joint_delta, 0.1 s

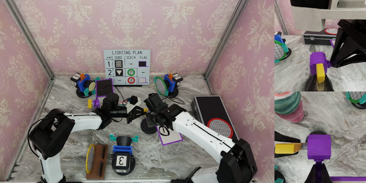R joints 37 79 62 -46 13 20, 289 -137 157, 49 7 -87, 23 -97 5, 10. L joints -36 109 58 35 45 11, 321 -86 164, 11 -97 -20, -99 -12 1, 11. Camera -127 -39 879, 63 -1 -77, -1 -100 1

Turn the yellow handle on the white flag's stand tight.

R495513513499496496490 L499499500503503499497
